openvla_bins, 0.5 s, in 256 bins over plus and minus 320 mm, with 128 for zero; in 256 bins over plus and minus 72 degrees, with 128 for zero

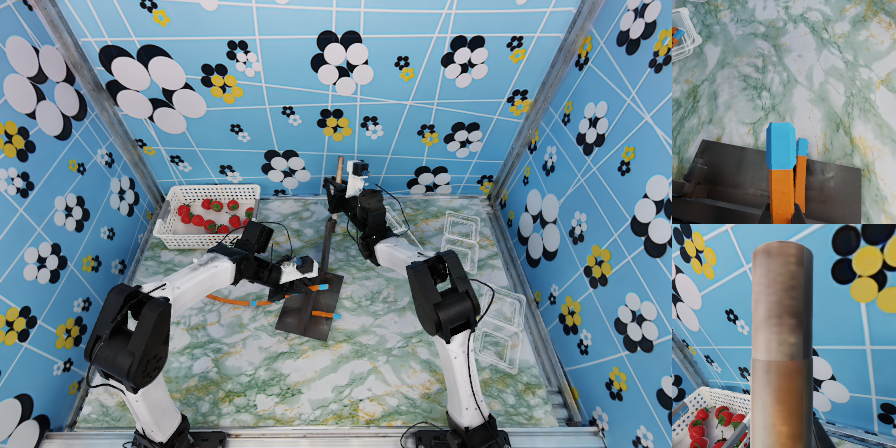R -14 -115 952, -55 -68 48, 76 -17 62, 21. L -70 161 871, 78 39 48, -5 81 -58, 10. Camera 909, -1 -62 -78

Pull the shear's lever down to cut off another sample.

128 127 132 128 128 129 60 141 133 135 128 123 132 13
